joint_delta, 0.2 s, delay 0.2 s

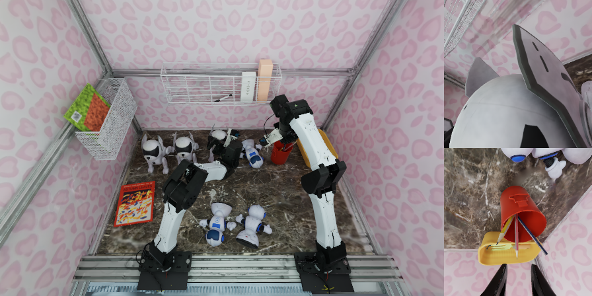R joints 19 134 152 -95 18 -92, 461 -200 218, 29 -22 -93, 92 34 21, 27. L joints -36 124 76 26 -57 23, 512 107 142, 90 38 -20, 17 -75 -65, 97. Camera -116 70 884, 62 2 -79, 1 -100 -1

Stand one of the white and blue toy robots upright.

R503504511491500500501 L500500500501500500501
